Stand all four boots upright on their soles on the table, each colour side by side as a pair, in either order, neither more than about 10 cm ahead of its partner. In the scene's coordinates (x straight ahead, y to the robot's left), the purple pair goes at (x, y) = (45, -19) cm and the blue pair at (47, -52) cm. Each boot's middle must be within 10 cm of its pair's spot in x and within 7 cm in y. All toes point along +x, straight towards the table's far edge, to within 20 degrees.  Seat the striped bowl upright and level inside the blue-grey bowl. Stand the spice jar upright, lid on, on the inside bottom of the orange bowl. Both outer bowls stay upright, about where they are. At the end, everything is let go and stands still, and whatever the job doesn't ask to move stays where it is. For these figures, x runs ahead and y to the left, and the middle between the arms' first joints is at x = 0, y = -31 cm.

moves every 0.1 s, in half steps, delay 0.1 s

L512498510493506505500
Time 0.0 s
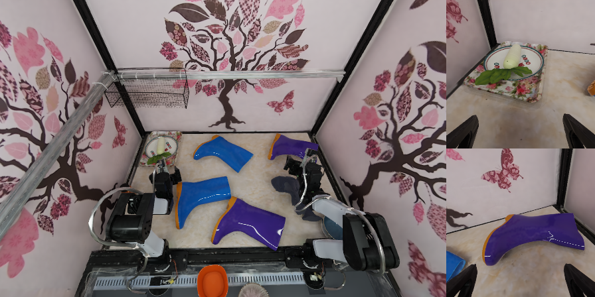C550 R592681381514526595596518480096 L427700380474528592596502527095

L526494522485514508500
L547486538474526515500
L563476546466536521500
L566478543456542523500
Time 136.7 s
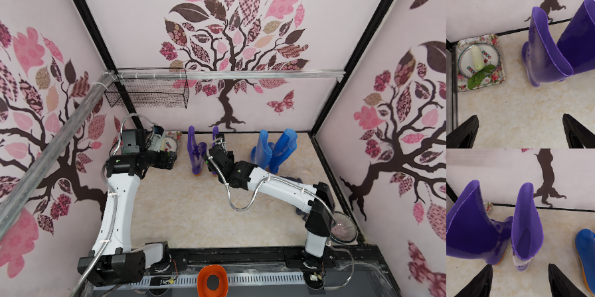C550 R494656371483545588599506516061 L441649364518569570597501475095

R514456472509506508500
R514458478509504508500
R514458483509504508500
R513462488509504508500
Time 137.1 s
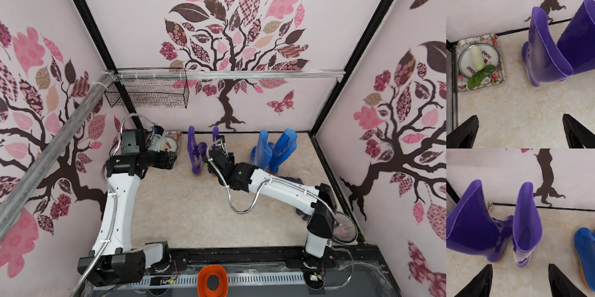C550 R495655368483545588599505516061 L441649364518569570597501475095

R512462489509506508500
R512462489509506508500
R512462489509504508500
R509464489506504508500
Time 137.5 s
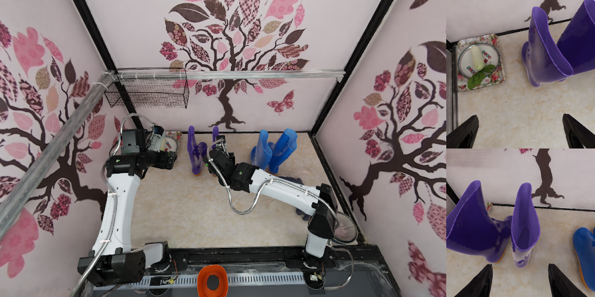C550 R495654368484544588599506515061 L441649364518569570597501475095

R505474494505502507500
R500488500503502505500
R496498502
R496498502
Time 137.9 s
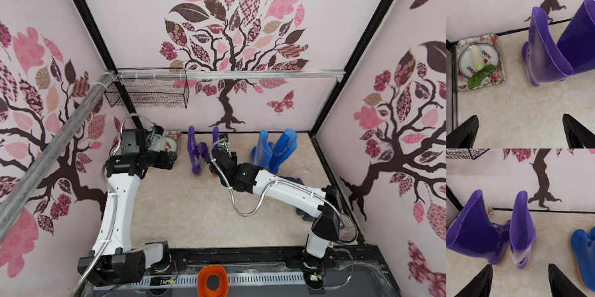C550 R497651367484542590599508514061 L441649364518569570597501475095

R496500502
R496502502
R496502502
R497502500
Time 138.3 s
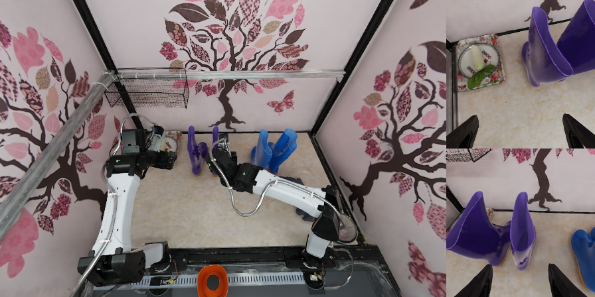C550 R497650367484541590599509514061 L441649364518569570597501475095

hold
R497504500
R497504500
R497504500
R497504500
R497504500
R497504500
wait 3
R515502497498504499500 L521498515500490500475
R534502498498510499500 L540496530500482503475
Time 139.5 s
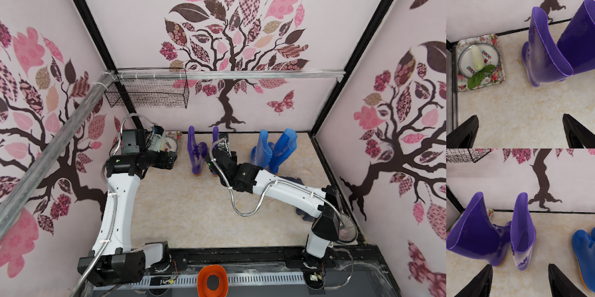C550 R496650367484541590599509514061 L441649364518569570597501475090

R565500492498518499500 L572492551505466504485
R597498489498526496500 L581488565509448505500
R610488486500530497500 L573486566517438504500
R608478488503530500500 L556486561523434504500
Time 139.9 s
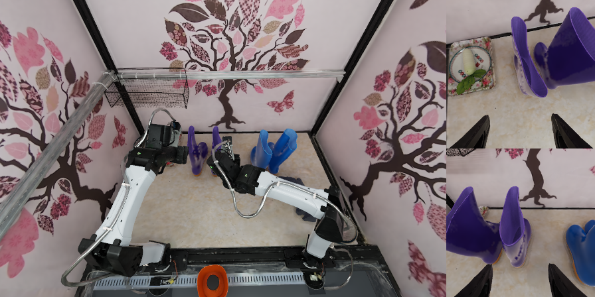C550 R502652365489543590599508508061 L458649370512570571598503480070

R592482495503526500500 L523486546524442502500
R576492497503522497500 L508482536524450502500
R554498499501516496500 L490480523520464501500
R540500500500512494500 L484480515514474502500
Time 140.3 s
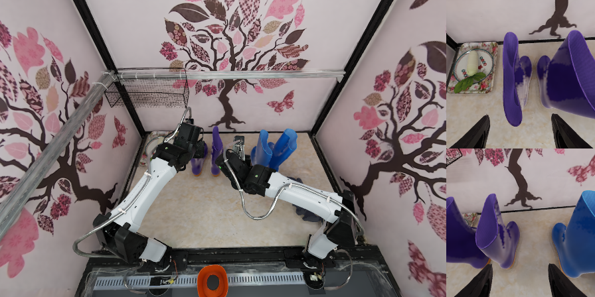C550 R511650364496542591599510499061 L467650377496564576600506501070

R533496502501510496500 L485484508510484501500
R531494501501508496500 L486488507507488501500
R530494502501508496500 L490494505506492502500
R530494502501508496500 L492496503503492503500
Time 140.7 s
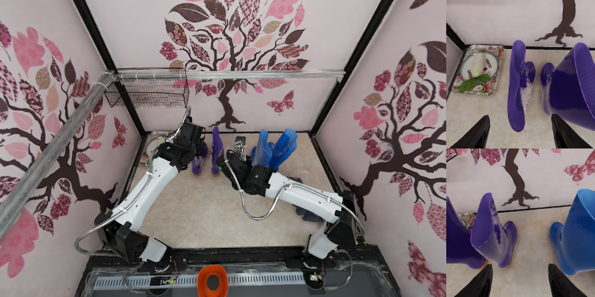C550 R513650364498542591599510497061 L466648378491561579600505508070

R526494501501506496500 L493498502503494503500
R517494499
R507498498
hold
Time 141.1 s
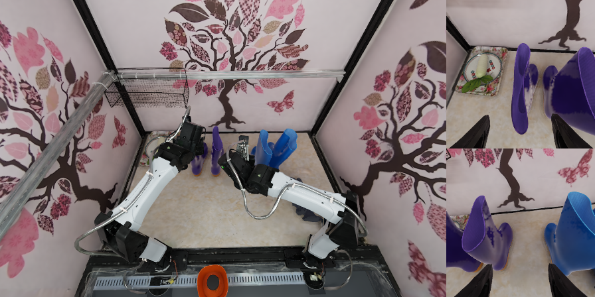C550 R516649364502541591599509494061 L465647378488560579599506511070

hold
hold
L501504498
L501504498
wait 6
L496516517499504502500
L491528535499506502500
L490542555499506502500
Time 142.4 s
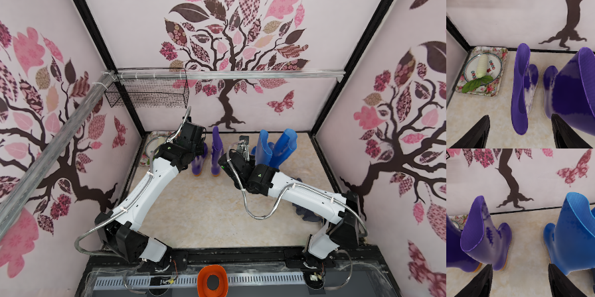C550 R516649364502541591600508494061 L465648379488560579599506510070

L489546562
L496538560
L501524548503506500500
L499512541504506498500
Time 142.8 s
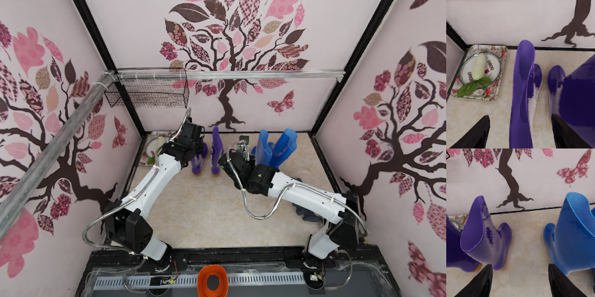C550 R516649364502541591600508494061 L464656387487561578599508510070

L497510534504504498500
L495512530
L496514526
L498514524
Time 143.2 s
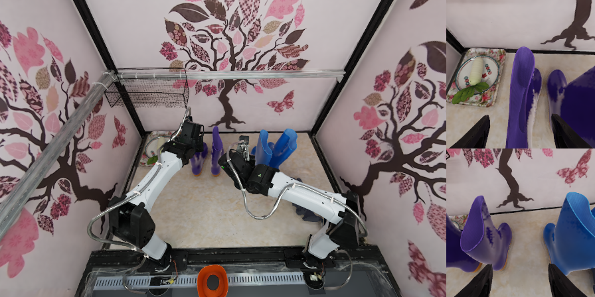C550 R516649364502541591600508494061 L463658391488560579599507509070

L496512523
L495512522
L495512522
L497508516
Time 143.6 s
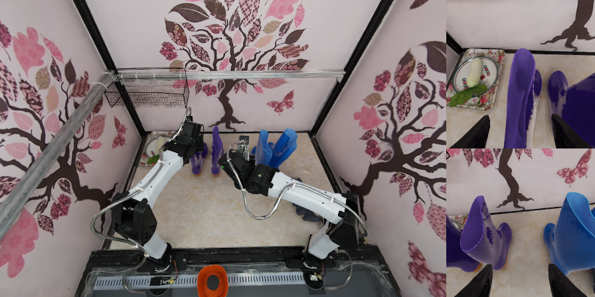C550 R516649364502541591600508494061 L463660394488560579599507509070

L498506511
L496504507
L496502507
L496504505
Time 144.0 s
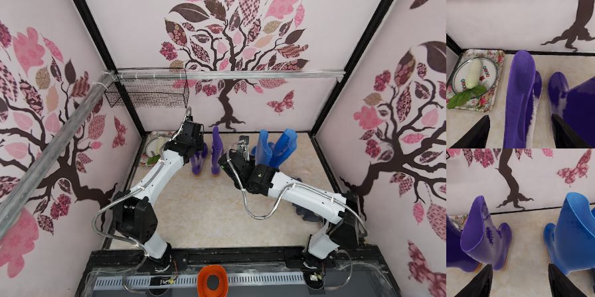C550 R516649364502541591600508494061 L463661395489560579599507509070

L496502505
hold
hold
hold
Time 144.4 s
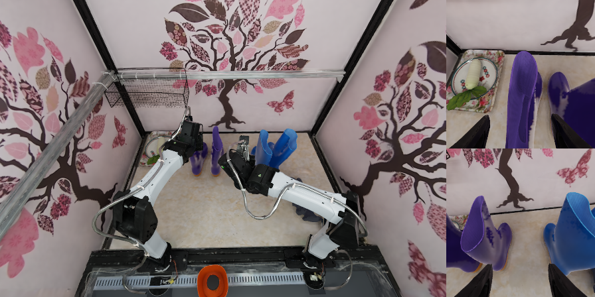C550 R516649364502541591599508494061 L463661395489560579599507508070

hold
hold
hold
L500498500500500500460
L500498500500500500460
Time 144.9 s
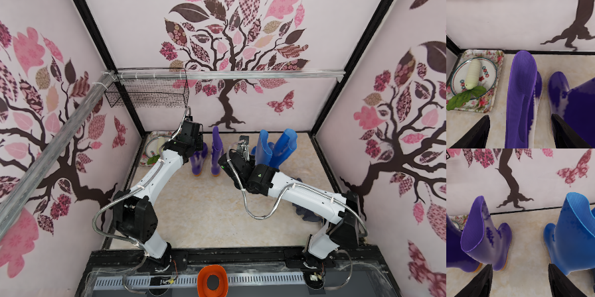C550 R516649364502541591599508494061 L463661395490560579599507508061

L500498500500500500460
L500498500500500500469
L500498500502500501477
L496500499500498503479
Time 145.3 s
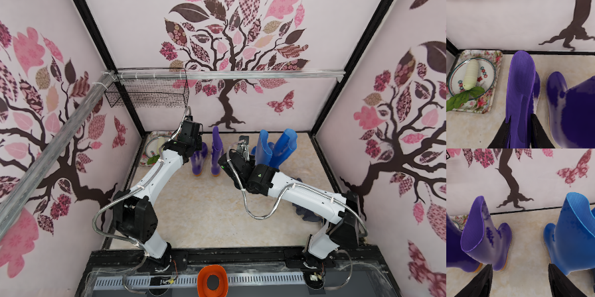C550 R516649364502541591599508494061 L463661396491560579600506507023

L496500499500498503479
L496500499500498503479
L496500499
L496500499
L496500499
L496500499
L496500499
L496500499
L496468499503496500490
L494434498
L490402494512488489490
L487374491522482477490
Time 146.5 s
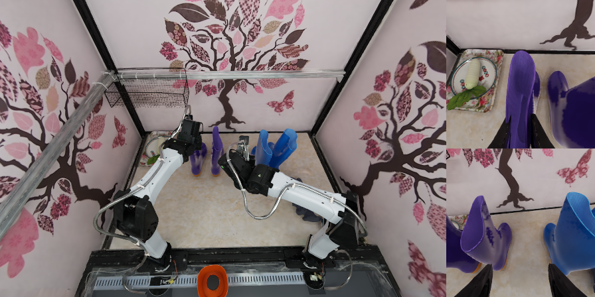C550 R516649364502541591600508494061 L463659395489562578599508508023

L480374493533474468490
L472376492538466462490
L462418499528470474490
L453452502517474486490
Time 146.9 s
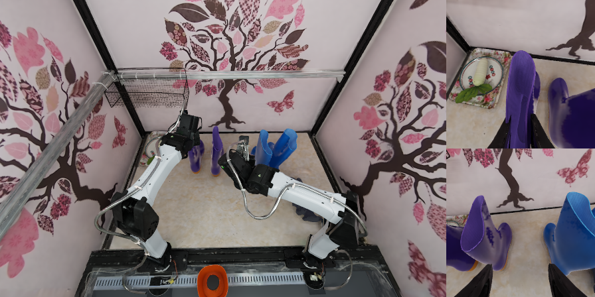C550 R516649364502541591600508494061 L460653395483560578598502519023

L462460504515482492490
L493472508511498496490
L525480511510510498490
L542490515507520498490
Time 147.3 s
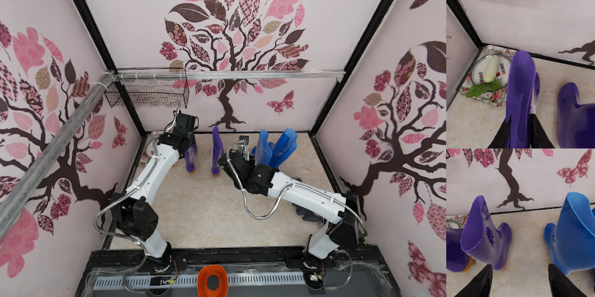C550 R516649364502541591600508494061 L454654394476561576596504527023

L544492517507520498490
L549488516508520497490
L549480516511520494490
L549472516513518490490
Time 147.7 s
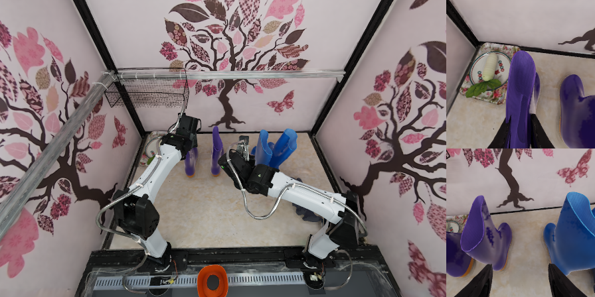C550 R516649364502541591600508494061 L456658394477564574597510521023

L547470516515518489490
L545472518515516489490
L545472518515516489490
L547474519513516488490
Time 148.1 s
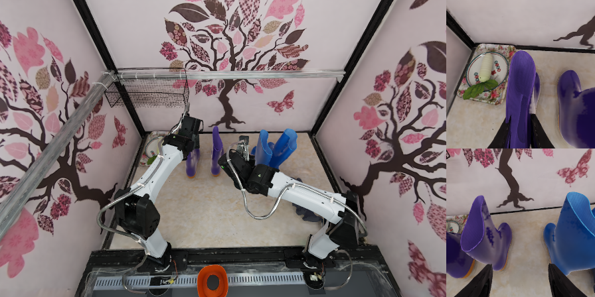C550 R516649364502541591600508494061 L459658394480564574598512516023

L545476518512516486490
L542476518513514485490
L541476517513512485490
L541476517512512484490
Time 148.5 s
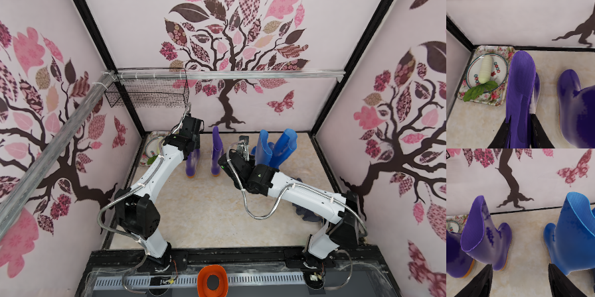C550 R516649364502541591600508494061 L459658394480564575598514514023

L541476517512510484490
L539476516512510484490
L537476516513510485490
L531476516513508485490
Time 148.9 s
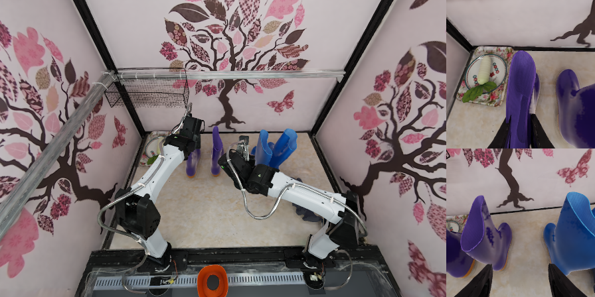C550 R516649364502541591600508494061 L461658394482563575598513512023

L519478511510504488490
L502480507508498494490
L487484502504496501490
L484488500503494503490
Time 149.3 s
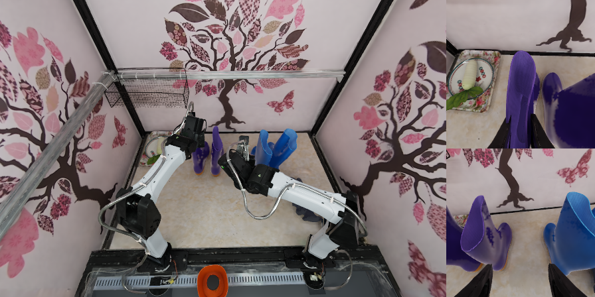C550 R516649364502541591600508494061 L467657396491562578600505507023

L486488498
L489488498
L489488498
L490490499
L491492498
